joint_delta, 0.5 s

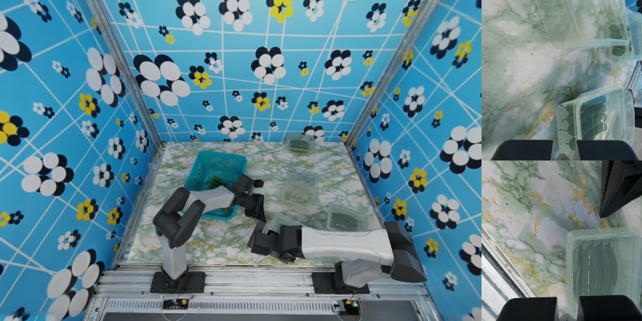R joints 79 85 62 -64 21 16, 89 -100 100, 35 0 -94, 83 -46 32, 0. L joints -39 108 63 -14 41 -24, 220 -31 53, -10 -76 -65, -41 -56 72, 0. Camera -123 60 875, 64 1 -77, 0 -100 -1

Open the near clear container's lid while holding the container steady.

R510483398627518492500 L479544503560486472500
